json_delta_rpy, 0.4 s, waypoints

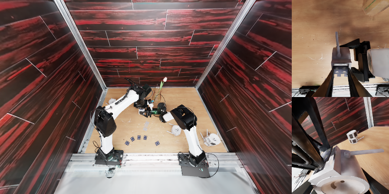R 336 91 105, -1 100 -1, 88 0 -47, 72. L 332 89 167, 16 0 -99, 0 -100 0, 32. Camera -58 26 795, 63 4 -78, 5 -100 -1

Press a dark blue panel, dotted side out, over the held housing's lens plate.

{"right": {"position": {"x": 1.0, "y": -0.2, "z": 1.8}, "rotation": {"roll": 0.2, "pitch": -0.5, "yaw": 0.1}, "grip": 0.33}, "left": {"grip": 0.50}}
